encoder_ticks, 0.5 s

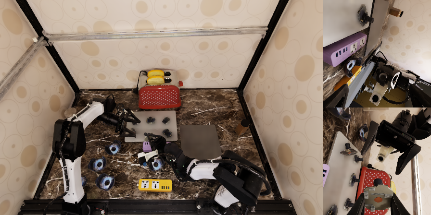R joints 52 86 25 51 11 -87, 284 -7 156, 76 63 -16, 14 9 99, 36. L joints -14 126 100 -78 71 -4, 346 68 152, -29 -90 -31, 24 -39 89, 92. Camera -110 -72 903, 61 0 -79, -4 -100 -3
2642,3025,2330,2629,2178,1056,36,1884,3485,3183,1159,2859,2003,92

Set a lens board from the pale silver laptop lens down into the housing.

2699,2937,2499,2060,2253,1218,26,1894,3458,3189,1071,2629,2224,92
